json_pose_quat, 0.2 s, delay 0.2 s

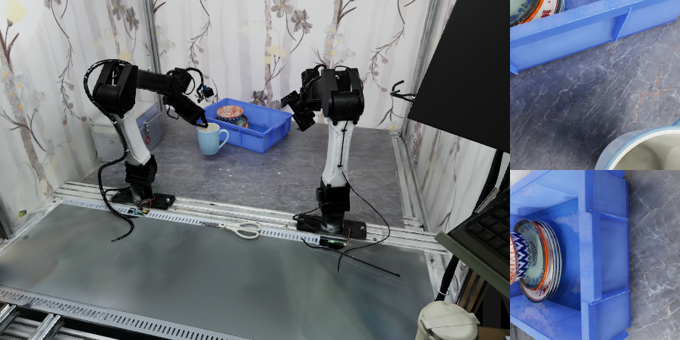R 418 -116 166, 59 47 -65, -26 -65 -71, 94. L 331 204 140, 47 -43 -77, -63 -77 4, 9. Camera -883 -285 732, 83 20 -52, 23 -97 0
{"right": {"position": [0.418, -0.116, 0.166], "rotation": [0.339, -0.875, 0.244, -0.244], "gripper": 0.094}, "left": {"position": [0.331, 0.204, 0.140], "rotation": [0.132, 0.889, -0.311, 0.310], "gripper": 0.009}}

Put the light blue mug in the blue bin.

{"right": {"rotation": [0.340, -0.875, 0.243, -0.245]}, "left": {"position": [0.336, 0.201, 0.152], "rotation": [0.126, 0.898, -0.297, 0.299], "gripper": 0.000}}
